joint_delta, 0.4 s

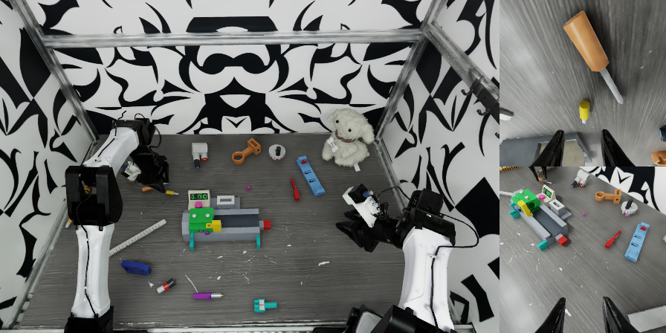R joints -30 62 48 -59 -52 -68, 244 -292 194, 56 58 -59, 73 -68 2, 36. L joints -2 142 128 -76 15 -81, 468 237 52, -6 -25 -97, 98 -21 -1, 33. Camera -130 -47 861, 64 -1 -77, -1 -100 0

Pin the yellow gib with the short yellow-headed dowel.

R500500500500500500499 L491506455555501488501
